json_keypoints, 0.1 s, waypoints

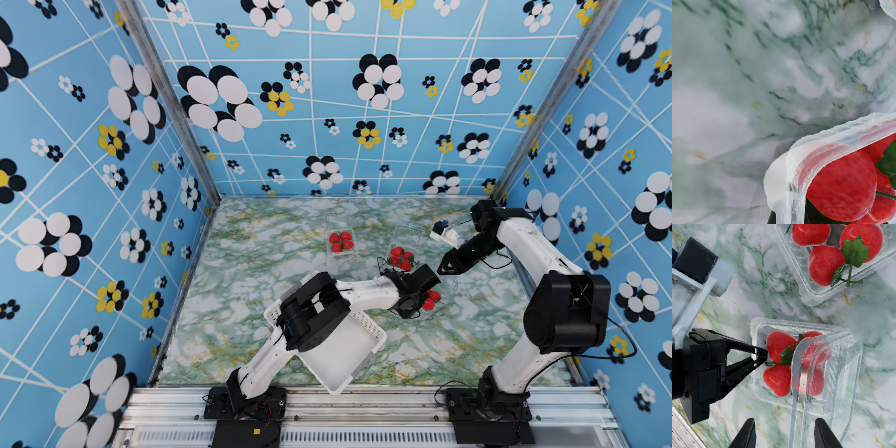R 317 -235 148, 1 44 -90, 60 -72 -35, 32. L 270 -165 26, 28 -39 -88, 51 -71 48, 7. Camera -117 71 885, 63 1 -77, 0 -100 -1
{"right": {"points": [315.9, -288.3, 255.3, 301.4, -216.6, 156.6, 332.9, -254.2, 138.5]}, "left": {"points": [236.5, -117.7, 131.3, 276.7, -174.3, 32.6, 263.2, -155.4, 19.8]}}

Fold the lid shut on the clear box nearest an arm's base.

{"right": {"points": [309.5, -283.5, 228.5, 288.5, -206.2, 136.0, 317.9, -238.2, 115.1]}, "left": {"points": [236.3, -118.0, 131.2, 275.6, -173.4, 31.7, 264.7, -158.2, 21.2]}}
